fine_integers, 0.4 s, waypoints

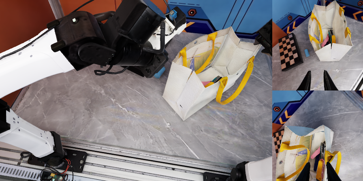R 369 -311 294, 54 0 -84, -55 -76 -36, 31. L 236 -9 335, 61 -49 -62, -72 -68 -17, 24. Camera -120 3 687, 55 9 -83, 16 -99 0
36852,-31106,29392,-26586,9905,-7839,3125,23641,-875,33509,23969,-11549,12559,2419

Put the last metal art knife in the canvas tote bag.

36997,-30770,29708,-26408,9895,-8085,3202,23632,-883,33522,23966,-11547,12560,2494
